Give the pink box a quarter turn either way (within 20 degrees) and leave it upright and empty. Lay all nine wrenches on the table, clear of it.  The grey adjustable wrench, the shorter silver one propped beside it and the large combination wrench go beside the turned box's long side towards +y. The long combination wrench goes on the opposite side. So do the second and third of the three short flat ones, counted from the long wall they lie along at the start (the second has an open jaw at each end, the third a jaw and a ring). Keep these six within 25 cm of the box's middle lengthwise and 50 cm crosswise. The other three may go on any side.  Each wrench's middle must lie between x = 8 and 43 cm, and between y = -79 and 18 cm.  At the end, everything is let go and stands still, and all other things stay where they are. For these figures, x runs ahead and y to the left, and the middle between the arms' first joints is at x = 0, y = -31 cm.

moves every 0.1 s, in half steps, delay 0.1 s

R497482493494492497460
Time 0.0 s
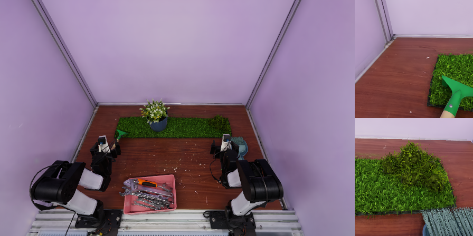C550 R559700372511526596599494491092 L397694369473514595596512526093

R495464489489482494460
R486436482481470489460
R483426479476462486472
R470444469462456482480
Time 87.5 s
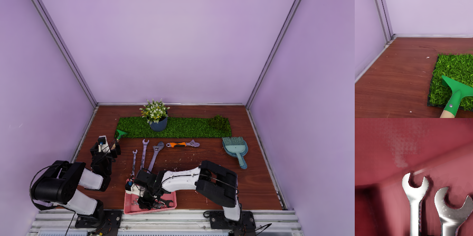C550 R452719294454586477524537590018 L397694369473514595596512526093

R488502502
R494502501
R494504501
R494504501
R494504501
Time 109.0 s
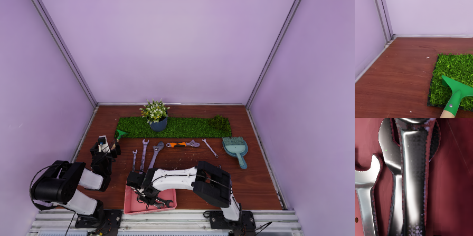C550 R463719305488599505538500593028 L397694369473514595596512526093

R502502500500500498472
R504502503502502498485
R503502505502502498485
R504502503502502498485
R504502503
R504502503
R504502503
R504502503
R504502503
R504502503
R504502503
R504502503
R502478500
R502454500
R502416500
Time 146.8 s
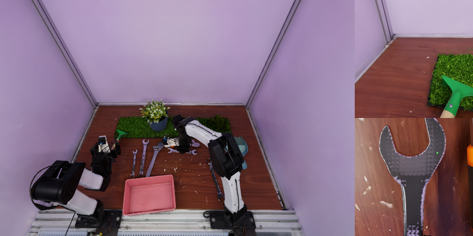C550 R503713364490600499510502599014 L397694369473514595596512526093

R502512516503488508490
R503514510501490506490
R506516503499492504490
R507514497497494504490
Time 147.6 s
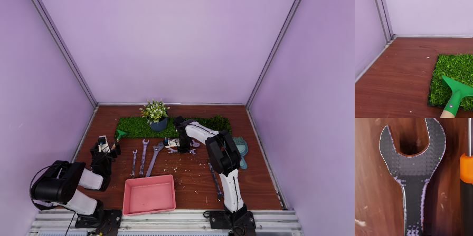C550 R502720367489599501505500600014 L397694369473514595596512526093

R505508491
R505502493
R507496491
R505490493
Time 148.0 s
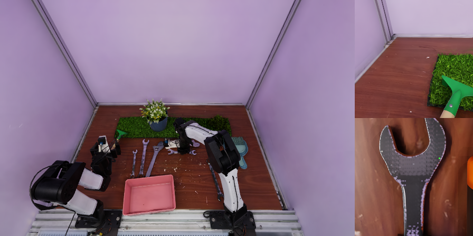C550 R502722367488599501505500600014 L397694369473514595596512526093

R507490491
R507490491
R508490489
R507490491
R505490491
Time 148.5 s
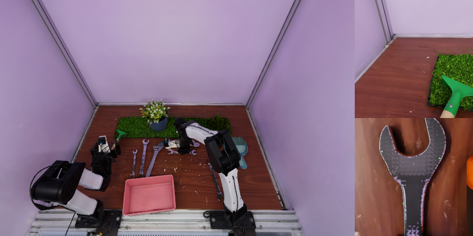C550 R502723367487599500505500600014 L397694369473514595596512526093

R505488491
R503490492
R503490494
R500490498
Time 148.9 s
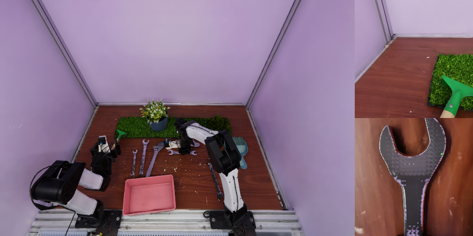C550 R503723366487599499504502600014 L397694369473514595596512526093

R500490500
R500490502
R497492506
R497494508
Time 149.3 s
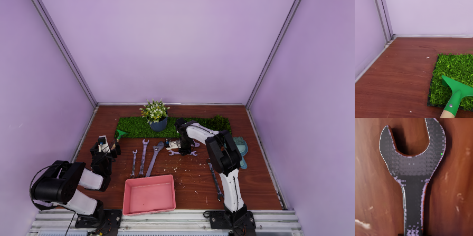C550 R503722365488599498504503600014 L397694369473514595596512526093

R497496506
R497498506
R497498506
R497498506
R497498506
R497498506
R497498504
R497498504
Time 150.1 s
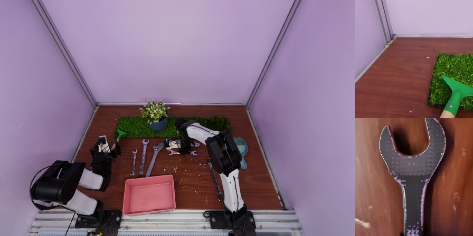C550 R503722365487599499504502600014 L397694369473514595596512526093

hold
hold
hold
R500498502502500500524
R500498502502500500524
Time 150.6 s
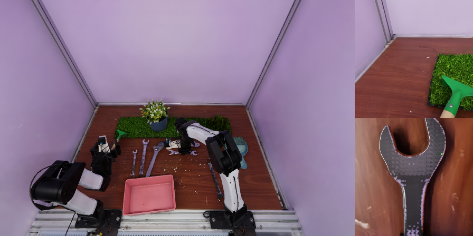C550 R503722366487599499504502600017 L397694369473514595596512526093

R500498502502500500519
hold
R503508496
R503508496
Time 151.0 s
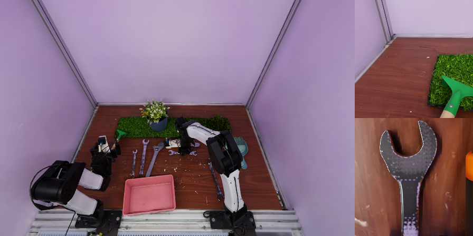C550 R503720366486599501504500600036 L397694369473514595596512526093

R499480492
R497450490
R475422466496496497500
R451400449496494497500
R432398422494490497500
R428408407489490494500
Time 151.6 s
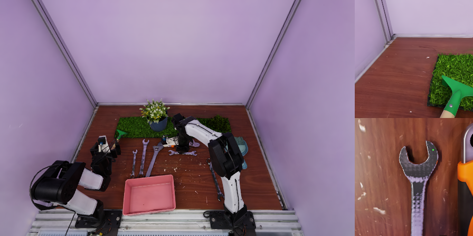C550 R495707362485599501500498600036 L397694369473514595596512526093

R444430409487494492500
R455444419487498492500
R462454426487500492500
R460460428489500492500
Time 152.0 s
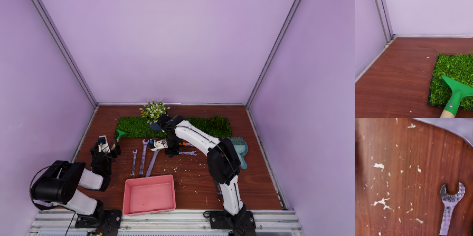C550 R485697350487599497494502600036 L397694369473514595596512526093

R452466428491500495500
R450478424489498494500
R448492424489500492500
R446502428489500492500
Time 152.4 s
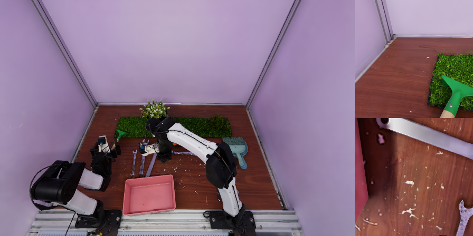C550 R476690340487599496490502599036 L397694369473514595596512526093

R447514434489500492500
R463522450489502490500
R469530459489502490500
R475532466489504492500
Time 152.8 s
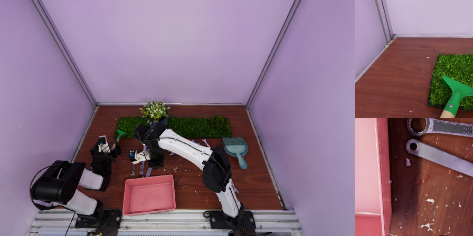C550 R468689331488599495488504599036 L397694369473514595596512526093

R472532470491502493500
R474530470491502495500
R473528474493500495500
R479528479493500495500
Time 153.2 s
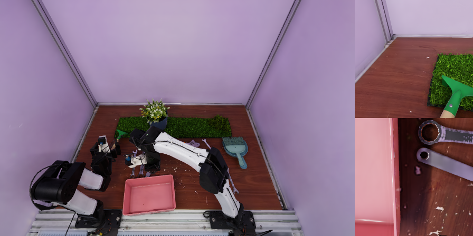C550 R465691327490599494488505599036 L397694369473514595596512526093

R479526481492500497500
R478528483492500497500
R479526481492500497500
R478526483492500497500
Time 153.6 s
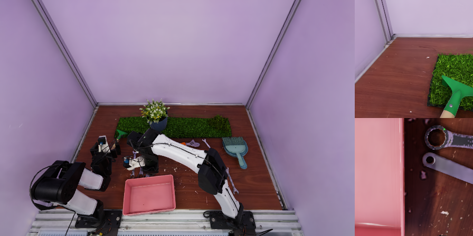C550 R464692325490599493488506599036 L397694369473514595596512526093

R480524485494500497500
R483522490494502497500
R487522494494502497500
R489522494494502497500
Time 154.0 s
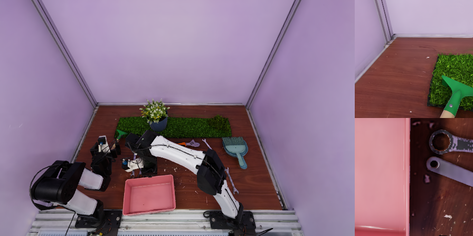C550 R463692324490599493488506599036 L397694369473514595596512526093

R489522494494500497500
R489522494494500497500
R491520495494500497500
R493510495
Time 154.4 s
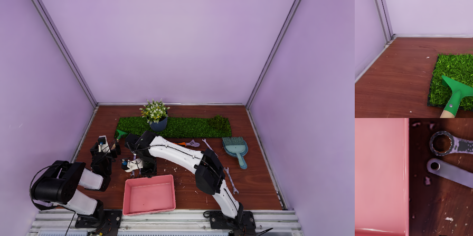C550 R462694324492599491488508599036 L397694369473514595596512526093

R494502497
R498496500
hold
hold
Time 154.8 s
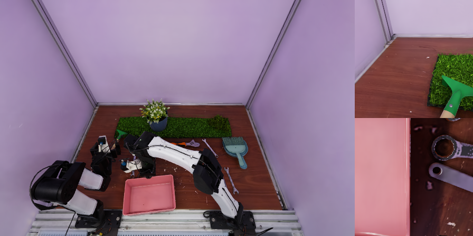C550 R461695323491599490488508599036 L397694369473514595596512526093

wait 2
R503518496
R501536492
R501550490
R499548490
R495536495
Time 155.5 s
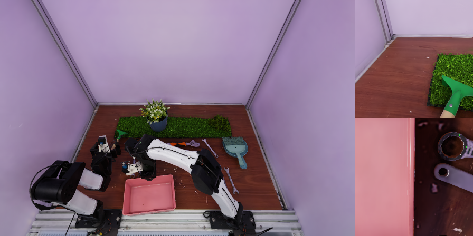C550 R462701322494599489488510599036 L397694369473514595596512526093

R492526497501502506500
R494520497
R496516497
R496514497
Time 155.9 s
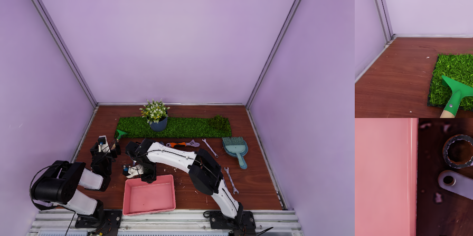C550 R461706321493599489489510599036 L397694369473514595596512526093

R499514496
R499514494
R501512496
R501506496
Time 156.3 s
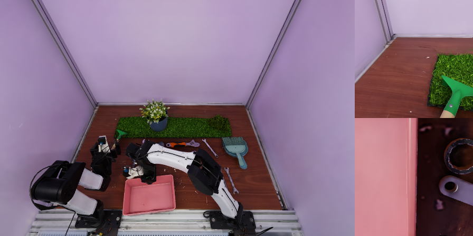C550 R461708321492599489489510599036 L397694369473514595596512526093

hold
R503500496
R505500497
R507500497
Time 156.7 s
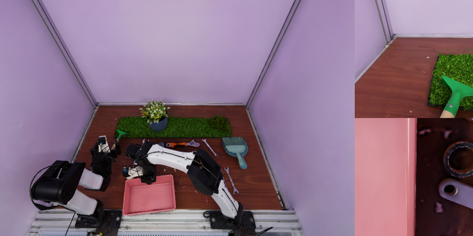C550 R460709321492599489489510599036 L397694369473514595596512526093

R505498497
R502494498
R498490500
R498488502
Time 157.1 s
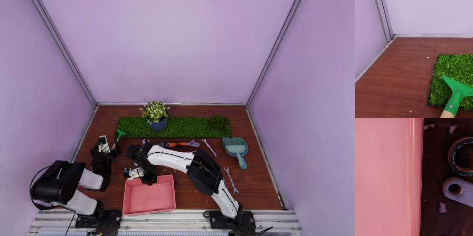C550 R461710321493599489489510599036 L397694369473514595596512526093

R500488500
R500490500
R500494500
hold
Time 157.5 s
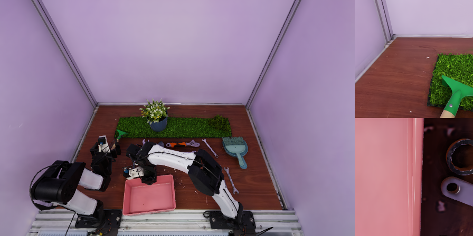C550 R461708321491599490489509599036 L397694369473514595596512526093

hold
hold
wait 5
R500502500500502498464
R500504500500502498464
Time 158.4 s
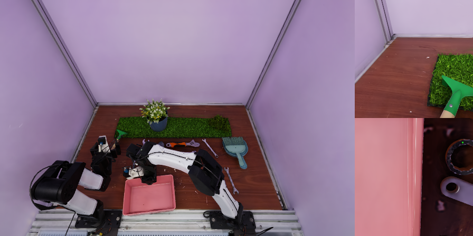C550 R461708321491599490489509599016 L397694369473514595596512526093

R500502500500500498485
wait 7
R502504502
R502504502
R502504502
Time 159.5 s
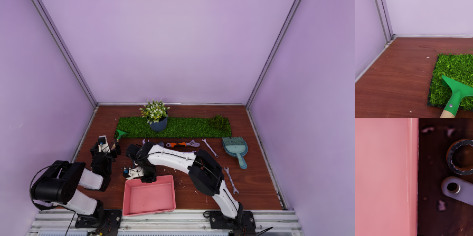C550 R461708320491599490489509599003 L397694369473514595596512526093

R502504502
R502504502
R502504502
R502504502
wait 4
R530502504
R559502508
R564502507
R581502512
R587500514500500498498
R575500511
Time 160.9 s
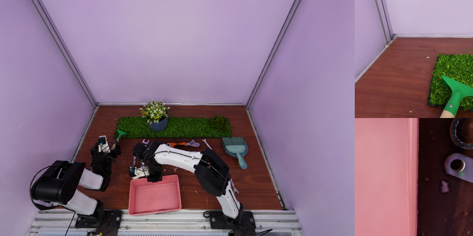C550 R470708321490599489490510599003 L397694369473514595596512526093

R579500515500502498498
R583500516
R571500510
R578498517500508498498
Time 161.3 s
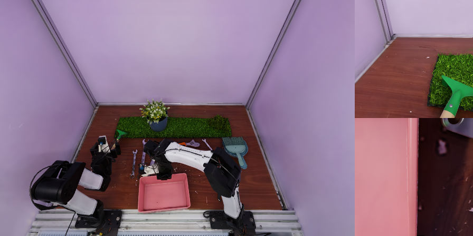C550 R481708324490599489492510599003 L397694369473514595596512526093

R579498523502514498498
R568498518502512498498
R570498522502520498498
R567498524502526498498
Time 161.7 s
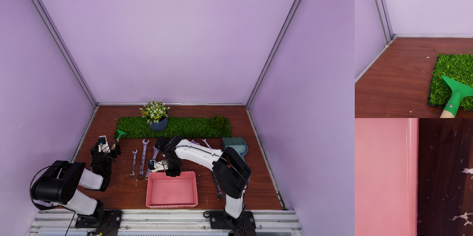C550 R489708328490599490499510599003 L397694369473514595596512526093

R571498526502536498498
R571498528500540498498
R563496523500544498498
R560496519502546498498
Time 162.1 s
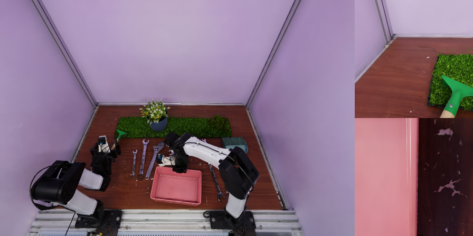C550 R498708333488599491516511598003 L397694369473514595596512526093

R555496512502546498498
R551496509502546498498
R549496507502548498498
R550496505502550500498
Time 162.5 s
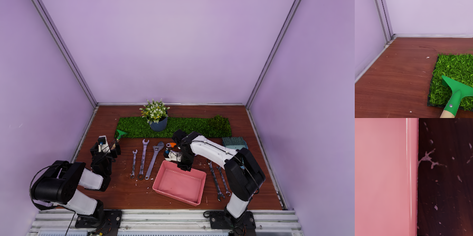C550 R505708336487599494535510593003 L397694369473514595596512526093

R548496501502552500498
R546496501502552500498
R541496498502552498498
R539496495502550498498
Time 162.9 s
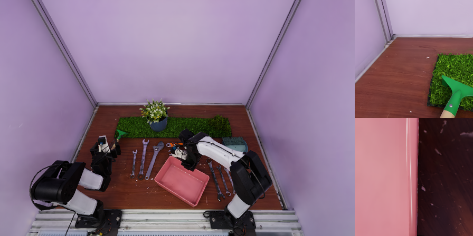C550 R511708336487599497555510583003 L397694369473514595596512526093

R537496493502552500498
R538496489502552500498
R538496487502554500498
R534496487502554500498
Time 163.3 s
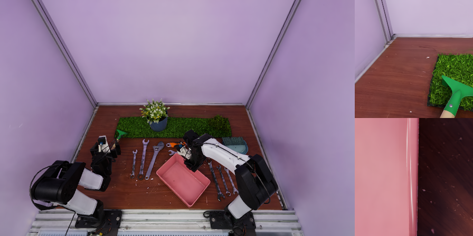C550 R515708335487599499572510569003 L397694369473514595596512526093

R531494484504554499498
R529494484504552499498
R527494482504554499498
R527494482504554499498
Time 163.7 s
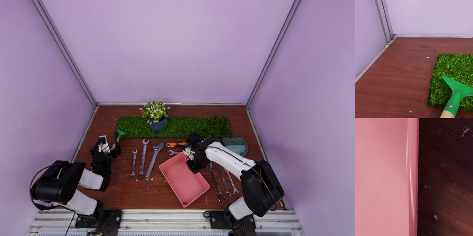C550 R518708333488599502586510551003 L397694369473514595596512526093

R523494479504554499498
R523494479506554499498
R521494481506552499498
R519494480506550499498
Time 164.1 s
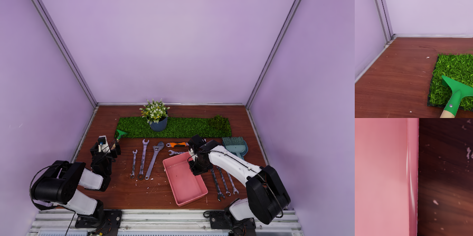C550 R521708329489599504595510529003 L397694369473514595596512526093

R514494486506542499498
R514496484506540499498
R514496484506540499498
R514496484507538497498
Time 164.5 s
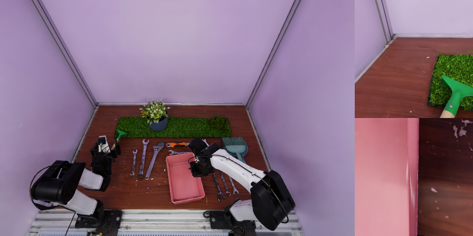C550 R521708327490599506599509512003 L397694369473514595596512526093

R514496490507530497498
R513496494507520497498
R513496496506514499498
R513496496506510499498
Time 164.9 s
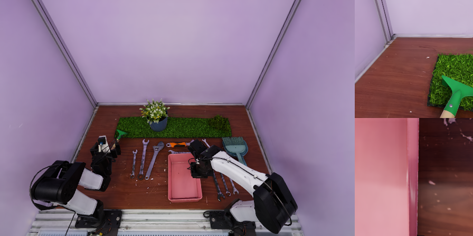C550 R521708326491599507600509502003 L397694369473514595596512526093

R512496498506508499498
R512496498506506499498
R510496499506504499498
R505496505
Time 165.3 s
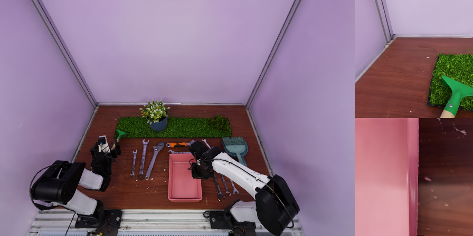C550 R523707325492599508600509499003 L397694369473514595596512526093

R503498507
R501500506
R501500506
R501500504
R501500504
R501500504
R501500504
R499500504
R499500504
R499500504
R499500504
R499500504
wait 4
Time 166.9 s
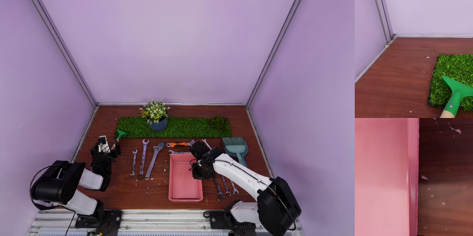C550 R523707325492599509600508499003 L397694369473514595596512526093

hold
R502500502500500498534
R502500502500500498534
R497500495496500501523
R490502488491498507500
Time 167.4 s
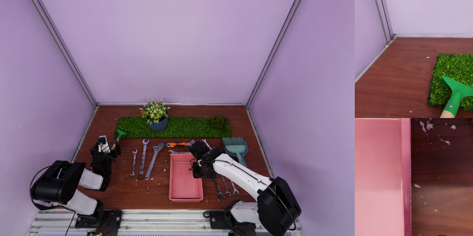C550 R525707327496599513600504499036 L397694369473514595596512526093

R488502486491498507500
R488502486491498507500
R492470483491500507500
R497438479493500505500
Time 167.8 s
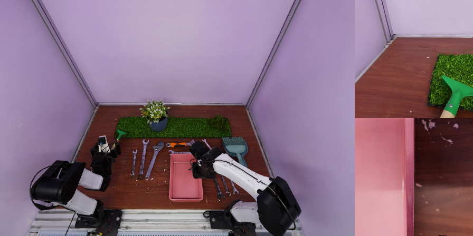C550 R524707326494599511600506499036 L397694369473514595596512526093

R489394476508500503500
R480364469524502501500
R474354458537504497500
R478356456543512494500
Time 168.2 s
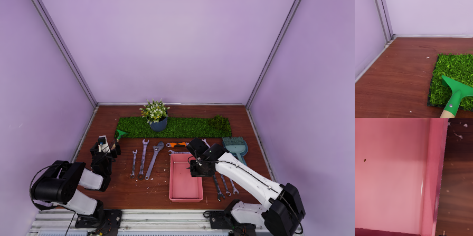C550 R517688322489597520599510506036 L397694369473514595596512526093

R485364462548520491500
R488366470552526489500
R506408489540528492500
R523452507525528492500
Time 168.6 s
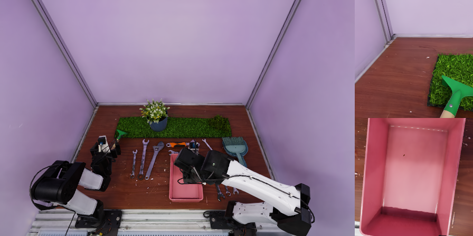C550 R508667313488591540599508511036 L397694369473514595596512526093

R538488520516526490500
R528494516511518493500
R516492514508512497500
R512492514508510497500
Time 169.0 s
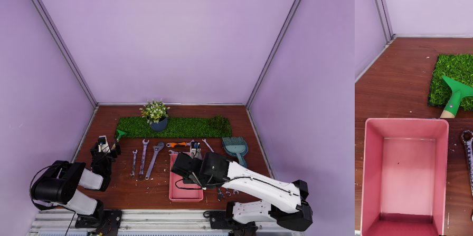C550 R512667314495590544600504502036 L397694369473514595596512526093

R509494509506506499500
R505494507
R501496504
hold
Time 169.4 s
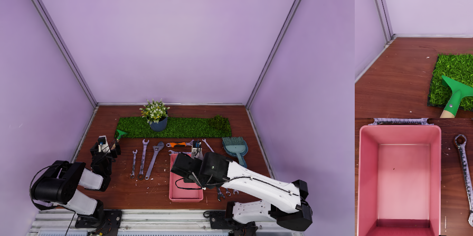C550 R513666315498588547600503500036 L397694369473514595596512526093

hold
hold
hold
hold
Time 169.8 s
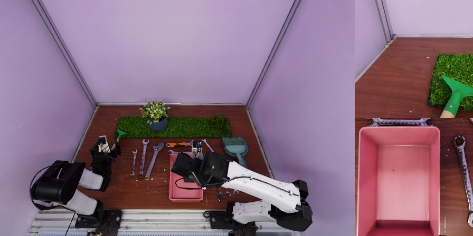C550 R513666316498588547600503499036 L397694369473514595596512526093

hold
hold
hold
hold
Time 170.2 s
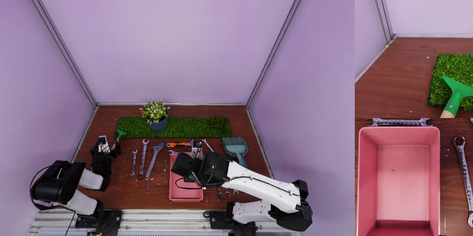C550 R513666316498588547600503499036 L397694369473514595596512526093

hold
hold
hold
hold
